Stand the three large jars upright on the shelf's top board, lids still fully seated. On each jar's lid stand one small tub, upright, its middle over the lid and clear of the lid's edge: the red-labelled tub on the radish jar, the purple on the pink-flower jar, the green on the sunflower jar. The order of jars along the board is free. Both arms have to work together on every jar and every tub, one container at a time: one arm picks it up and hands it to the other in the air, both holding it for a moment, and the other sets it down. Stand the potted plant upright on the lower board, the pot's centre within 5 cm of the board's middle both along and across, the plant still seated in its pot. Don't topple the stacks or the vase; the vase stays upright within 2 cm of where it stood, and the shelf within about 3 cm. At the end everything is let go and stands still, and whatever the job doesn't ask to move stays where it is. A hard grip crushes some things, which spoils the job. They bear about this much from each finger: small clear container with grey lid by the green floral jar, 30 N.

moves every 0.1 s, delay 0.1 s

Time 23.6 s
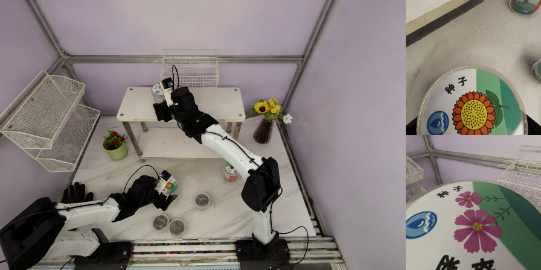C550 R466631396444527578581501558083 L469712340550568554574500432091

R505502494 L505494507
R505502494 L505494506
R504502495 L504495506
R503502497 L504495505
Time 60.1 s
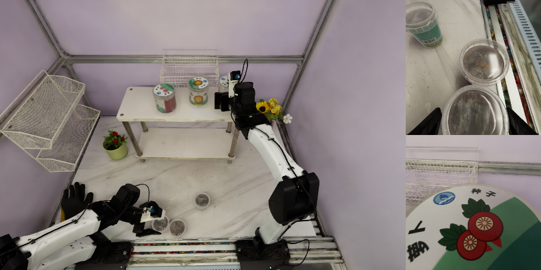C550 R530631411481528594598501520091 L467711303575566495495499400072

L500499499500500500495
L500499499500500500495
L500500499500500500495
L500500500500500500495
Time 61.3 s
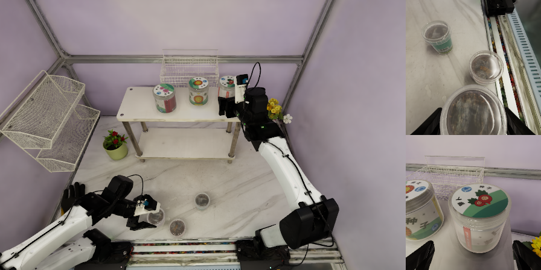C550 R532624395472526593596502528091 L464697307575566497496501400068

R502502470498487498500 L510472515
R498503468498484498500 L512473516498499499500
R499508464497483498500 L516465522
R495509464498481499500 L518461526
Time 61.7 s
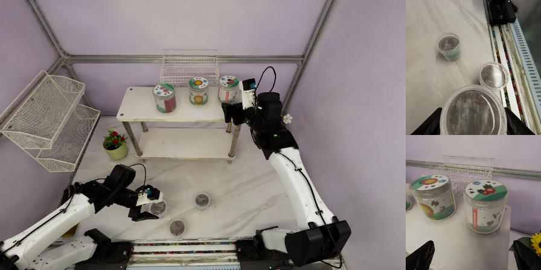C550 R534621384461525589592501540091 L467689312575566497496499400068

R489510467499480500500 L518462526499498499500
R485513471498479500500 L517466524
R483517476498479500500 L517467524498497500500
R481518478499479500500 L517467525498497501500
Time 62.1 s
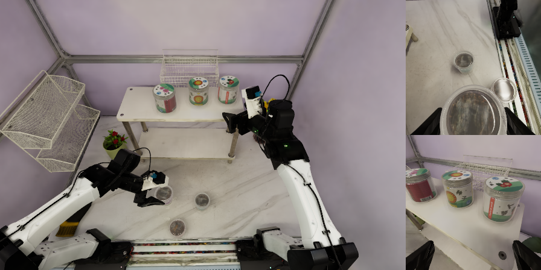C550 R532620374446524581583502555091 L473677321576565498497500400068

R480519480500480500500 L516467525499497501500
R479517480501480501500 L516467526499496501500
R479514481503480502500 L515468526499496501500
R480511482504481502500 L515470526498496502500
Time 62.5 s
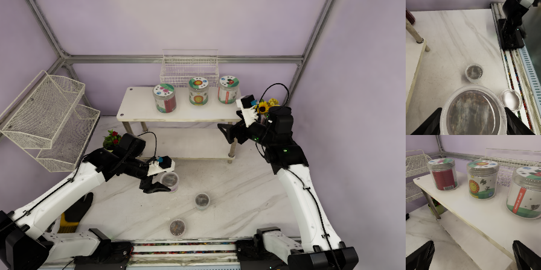C550 R527626367432525569572504570091 L479666329577564499499500400068

R479512482504481503500 L515470527498496502500
R478513482505480503500 L515470526498496502500
R479515481504480503500 L515471525498497502500
R476519478505478503500 L509482517498497502500
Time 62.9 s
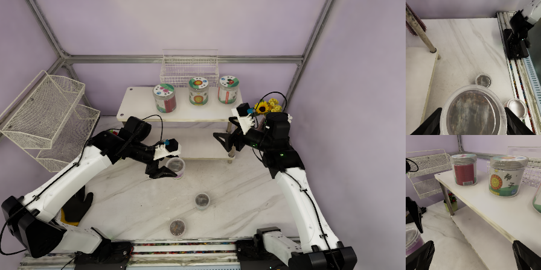C550 R521630362421521557559505581091 L484655338577564501501500400068

R472523475505475504500 L504493509498498502500
R477518479505480503500 L499503502497498503500
R478519479504480504500 L500503502498498502500
R478521479505479504500 L501501504
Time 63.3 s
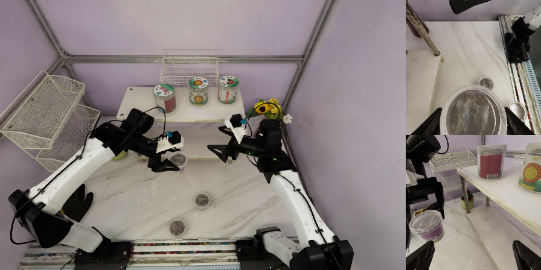C550 R515637355410518540542505591091 L486651340576564501502499400068

R480523481503481503500 L501500505
R479528481503480503500 L501500505
R481527483503481504500 L501500504
R481529482502481504500 L500499502
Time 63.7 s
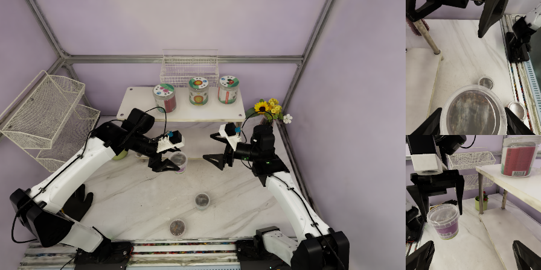C550 R509644349404514524525504597091 L486652340576565501503498400068

R487521488502486503500
R489515489502488503500
R491513490503490502500
R490517489501490502500
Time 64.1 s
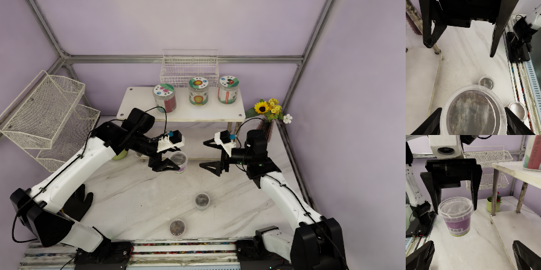C550 R505649346401511511512503599091 L486652341576565501503498400068

R491518491500491501500
R493517493499492501500
R494515494499493501500
R495515493499493501500
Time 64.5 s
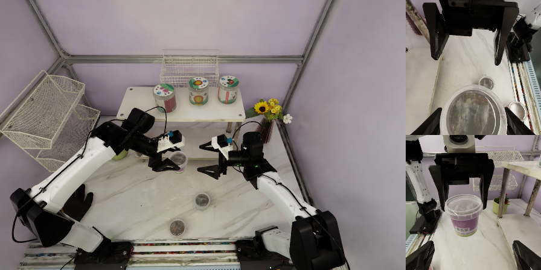C550 R502652343400509504504502600091 L486652341576565501503498400068

R495515493499494501500
R495515493498494500500
R496513495498495500500
R497512497497496500500
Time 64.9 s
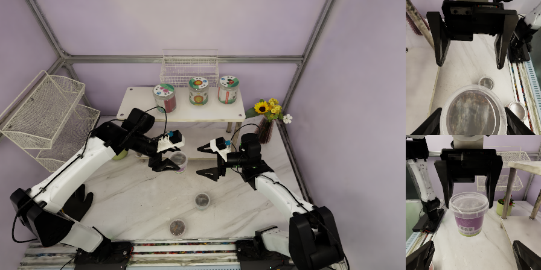C550 R501654342400508499499501600091 L486652341576565501503498400068

R499510498498497500500
R499510498497498500500
R499510498497498499500
R500511498497498499500
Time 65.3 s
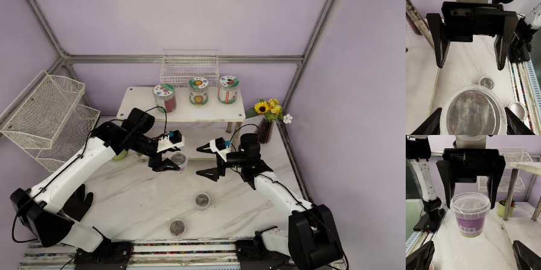C550 R501654341400507498498500600091 L486652341576565501503498400068

R500509499497499499500
R500508498497499499500
R500505499
hold
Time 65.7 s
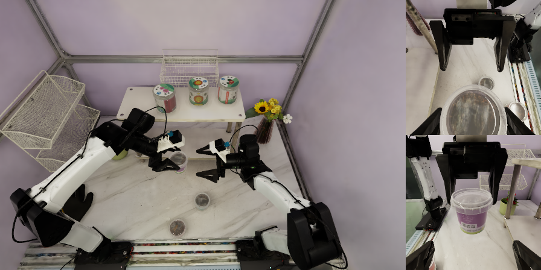C550 R501656341400508497497502600091 L486652341576565501503498400068

hold
hold
hold
hold
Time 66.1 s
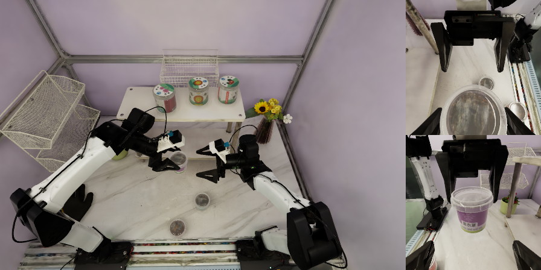C550 R501657341400508497497503600091 L486652341576565501503498400068

hold
R485499499500500500495
R473499498500500500495
R469498499501501501495
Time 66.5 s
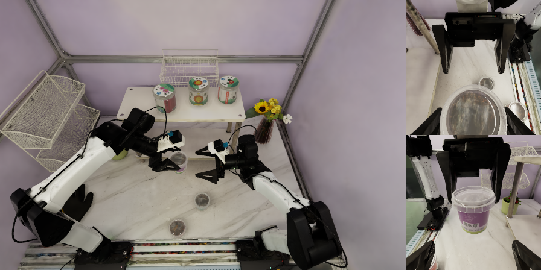C550 R498658340401509494495504600089 L486652341576565501503498400068

R473496505501504501495
R479493510502506501495
R481493511502506501495
R487491511502506502495
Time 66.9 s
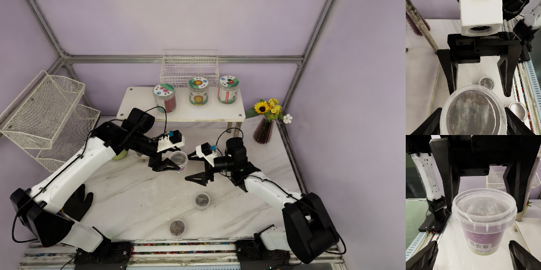C550 R490660337401510492492505600082 L486652341576565501503498400068

R489489511503505502495
R490488510503505503495
R489488509503504503500
R489488508503504503500
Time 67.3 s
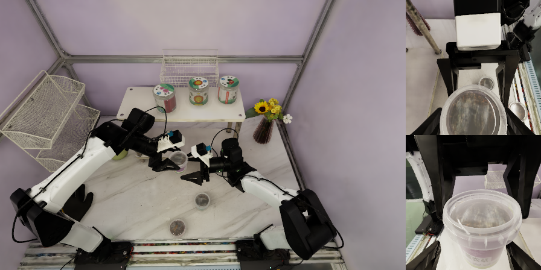C550 R486661338401510493494505600076 L486652341576565501503498400068

R489488509503504502500
R489487509503504503500
R492487509503503503500
R495488508503503502500
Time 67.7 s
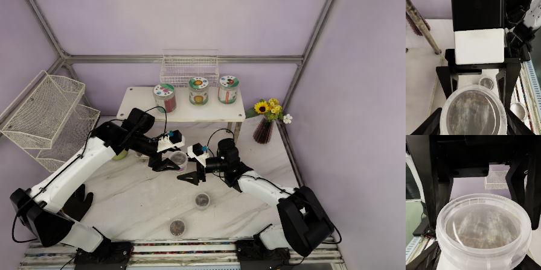C550 R483661338401510494494505600075 L486652341576565501503498400068

R497488508503503502500
R498487508503503503500
R498489507502503502500
R498490507502503502500
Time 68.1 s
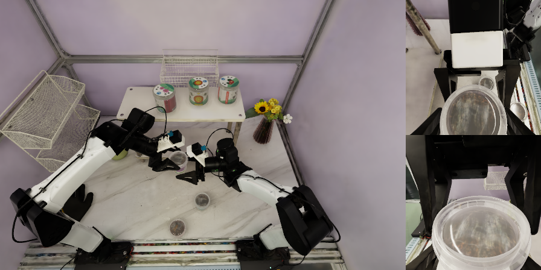C550 R483660338401510494495505600075 L486652341576565501503498400068

R498491506502503502500
R499493504
R500496502
R500498501
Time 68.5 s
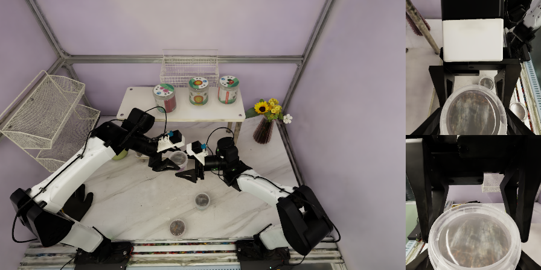C550 R482658339400509496497503600075 L486652341576565501503498400068

hold
hold
R500499499500499500495
R500499499500499500495
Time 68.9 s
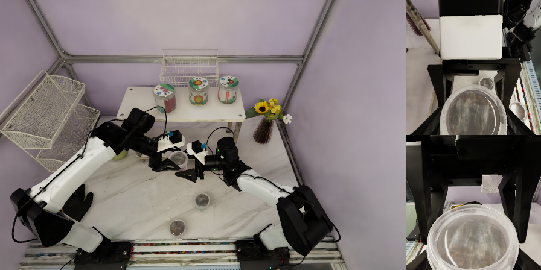C550 R482658340400508497497503600074 L486652341576565501503498400068

R500500499500499500495
R500501499500500500495
R500502500500500500495
R501502500500500500495
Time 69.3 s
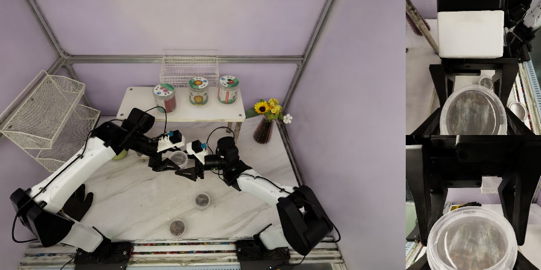C550 R482657340400508497497502600067 L486652341576565501503498400068

R501502499500500500495
R501502499499500499495
R500502500499500499495
R501502500499500499495
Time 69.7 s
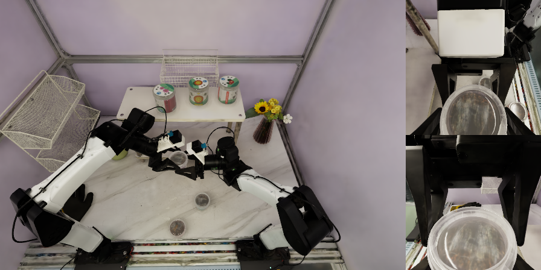C550 R482657340400508497497502600060 L486652341576565501503498400068

R501502499499500499495
R500502499499500499495
R501502499499500499495
R501502499499500499495
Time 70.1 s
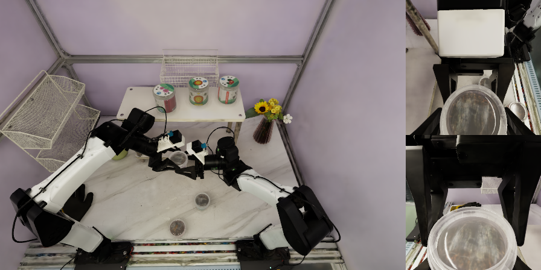C550 R482657340400508497497502600057 L486652341576565501503498400068

R500502499499500499508
R500502499
R500502499
R500502500
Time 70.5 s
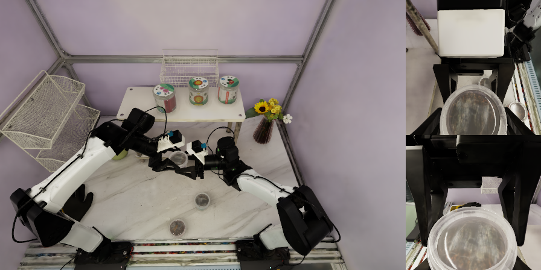C550 R482657340400508497497502600057 L486652341576565501503498400068

R500502500
R500502500
hold
hold
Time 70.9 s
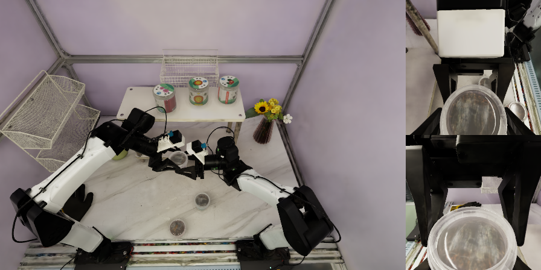C550 R482657340400508497497502600057 L486652341576565501503498400068

hold
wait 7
R501501500 L499500500501500500524
L498499500501500500524
R508498501 L483497499500500500514
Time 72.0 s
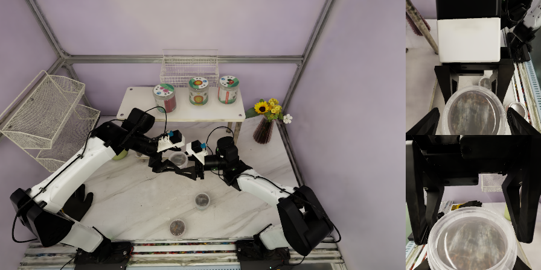C550 R482658340401510497497505600057 L486652341576565502503498400084

R515493502504500503500 L469495498
R519491500504500503500 L459494497
R517475506505504503500 L460500485499496501500
R513458510507507504500 L466507475498493501500
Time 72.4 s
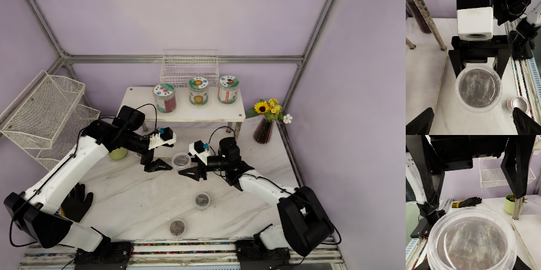C550 R486661341401512498500509600057 L478650343576565505506500400091

R508455512507507504500 L474512472497492501500
R503448519508511504500 L486517476497488501500
R500447523506514503500 L496523482497484501500
R499447524505515502500 L500528485496481502500
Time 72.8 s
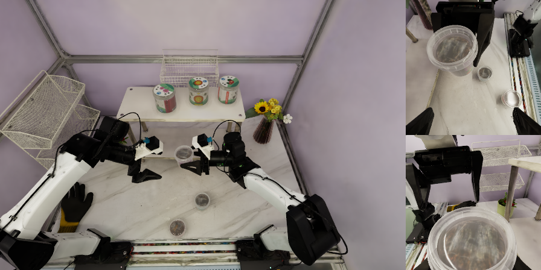C550 R487652344401511506507506600057 L470652333577564511513501401091

R499445524504516503500 L502526486497479502500
R498444523504516503500 L502524491499476502500
R497447521504516503500 L502524493499476502500
R497445521504516503500 L501525494499474502500
